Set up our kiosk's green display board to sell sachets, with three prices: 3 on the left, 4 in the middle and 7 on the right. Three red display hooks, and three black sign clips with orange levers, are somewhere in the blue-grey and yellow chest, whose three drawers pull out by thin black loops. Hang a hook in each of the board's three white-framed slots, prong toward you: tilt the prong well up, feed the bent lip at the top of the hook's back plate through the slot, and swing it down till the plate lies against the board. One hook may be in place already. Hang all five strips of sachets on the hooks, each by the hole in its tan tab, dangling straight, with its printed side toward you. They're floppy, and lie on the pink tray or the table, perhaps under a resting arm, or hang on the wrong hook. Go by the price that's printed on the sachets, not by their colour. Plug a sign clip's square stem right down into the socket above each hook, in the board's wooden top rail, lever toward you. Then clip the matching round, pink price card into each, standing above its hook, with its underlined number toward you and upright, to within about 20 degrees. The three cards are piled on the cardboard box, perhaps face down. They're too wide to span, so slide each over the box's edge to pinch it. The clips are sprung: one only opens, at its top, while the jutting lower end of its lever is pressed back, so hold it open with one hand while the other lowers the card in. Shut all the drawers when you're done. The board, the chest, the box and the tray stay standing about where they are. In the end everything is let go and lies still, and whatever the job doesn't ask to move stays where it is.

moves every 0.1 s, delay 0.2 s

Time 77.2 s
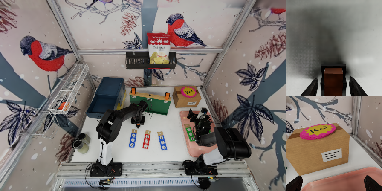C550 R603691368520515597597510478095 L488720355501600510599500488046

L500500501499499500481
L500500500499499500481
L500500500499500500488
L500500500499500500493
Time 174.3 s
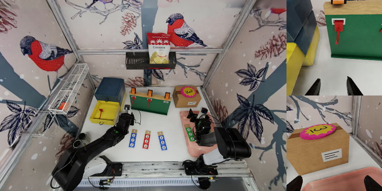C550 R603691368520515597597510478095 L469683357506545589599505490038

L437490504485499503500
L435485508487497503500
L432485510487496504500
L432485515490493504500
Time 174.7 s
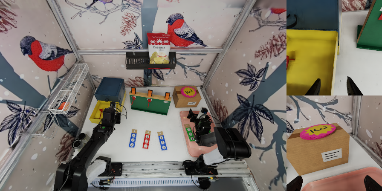C550 R603691368520515597597510478095 L444682358496559581600508500038

L432482519494492504500
L451490523500493503500
L468499526505495503500
L488516517502498501500
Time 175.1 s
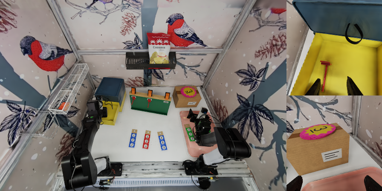C550 R603691368520515597597510478095 L419679364483566573599512512038

L496525509498499499500
L499519503
L500508501
L500497501
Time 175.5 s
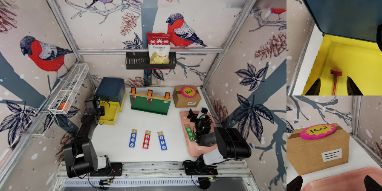C550 R603691368520515597597510478095 L414686369481568571598512515038

L500494501
L500495500
L500496500
L500496500
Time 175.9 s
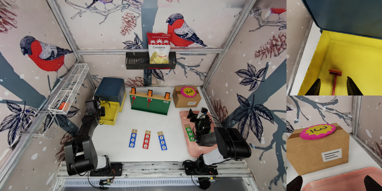C550 R603691368520515597597510478095 L414687369481568571598512515038

L500496500
L500496500
L500496500
L500496500
L500497500
L500497500
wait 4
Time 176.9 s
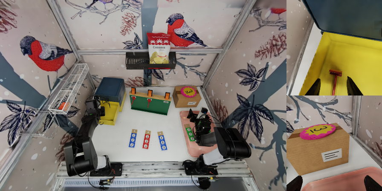C550 R603691368520515597597510478095 L414686369481568571598512515038

L499502505502501501500
L499503509505502501500
L498510512505502501500
L498517511503502501500
L497517509
L498518506498501500500
L498516503
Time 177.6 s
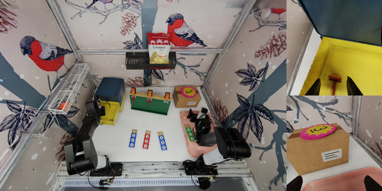C550 R603691368520515597597510478095 L413687372481564575598512515038

L498517502497500500500
L499519500496501500500
L499521500495500500500
L499522499495500500500
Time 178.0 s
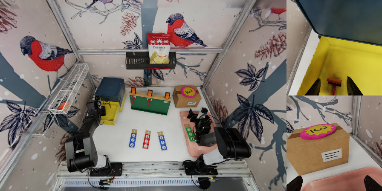C550 R603691368520515597597510478095 L413689373481564575598512515038

L499521499495500500500
L499517499496501500500
L499514499497501500500
L499512499
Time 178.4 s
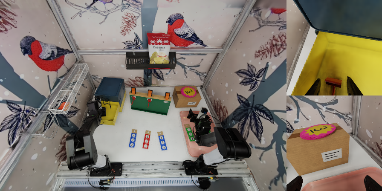C550 R603691368520515597597510478095 L413692373482565573598512514038

L499512499497500500500
L499512499497500500500
L499512499497500500500
L499510499
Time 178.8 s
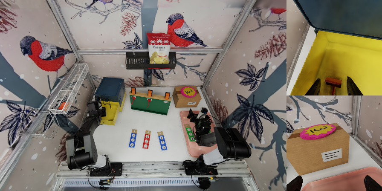C550 R603691368520515597597510478095 L413693373482565573598512514038

L499507499
L499502500
hold
hold
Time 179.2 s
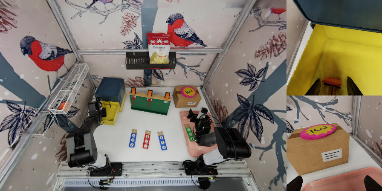C550 R603691368520515597597510478095 L413695372482567572598511514038

L499500500500500501478
L499500500500500501478
L499500500500500500488
L500500500500500500492
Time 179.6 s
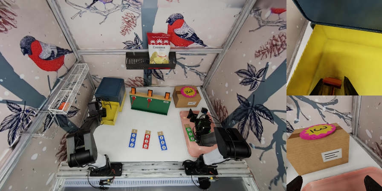C550 R603691368520515597597510478095 L413695372482567572598512514027

L500500500500500500492
L500501500500500500492
hold
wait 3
L504497485493500498490
